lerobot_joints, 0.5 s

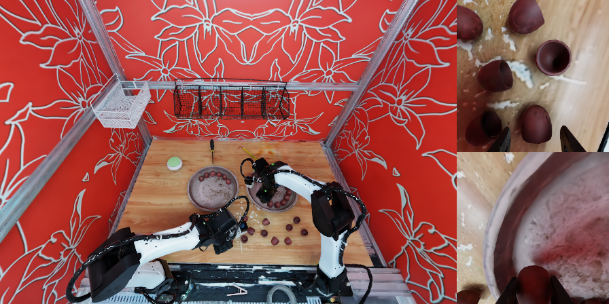R joints 30 116 87 -59 1 -26, 334 -115 42, 3 0 -100, 82 -57 2, 29. L joints -55 78 39 -29 4 14, 144 61 37, 15 -36 -92, -94 -33 -2, 48. Camera -92 60 861, 66 0 -75, 1 -100 1
{"right_j1.pos": 29.7, "right_j2.pos": 115.6, "right_j3.pos": 86.9, "right_j4.pos": -59.2, "right_j5.pos": 0.7, "right_j6.pos": -25.7, "right_grip.pos": 29, "left_j1.pos": -55.2, "left_j2.pos": 78.2, "left_j3.pos": 38.6, "left_j4.pos": -28.6, "left_j5.pos": 4.2, "left_j6.pos": 14.0, "left_grip.pos": 49}

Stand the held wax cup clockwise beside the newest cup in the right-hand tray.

{"right_j1.pos": 29.7, "right_j2.pos": 118.7, "right_j3.pos": 88.1, "right_j4.pos": -59.1, "right_j5.pos": 0.6, "right_j6.pos": -25.8, "right_grip.pos": 24, "left_j1.pos": -55.4, "left_j2.pos": 82.3, "left_j3.pos": 39.7, "left_j4.pos": -28.3, "left_j5.pos": 4.4, "left_j6.pos": 12.8, "left_grip.pos": 49}
